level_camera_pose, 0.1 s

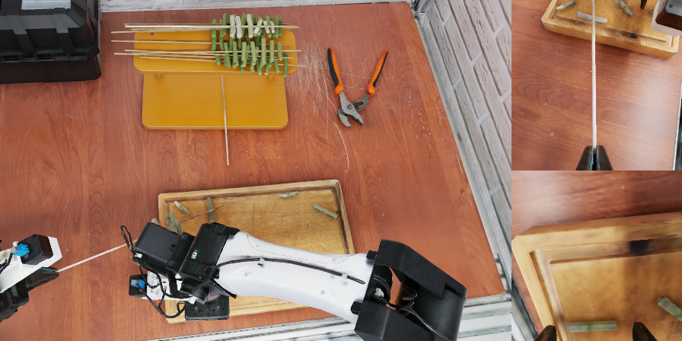R 1 830 143, -1 100 1, -6 -1 100, 53. L -240 768 154, 64 71 30, 42 0 -91, 1. Camera 872, 9 91 40, 99 -10 0
R500707286499600501494499600053 L440692289564571530542500409001

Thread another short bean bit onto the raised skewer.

R501710286501600500494500600052 L440692289563571530542500409000
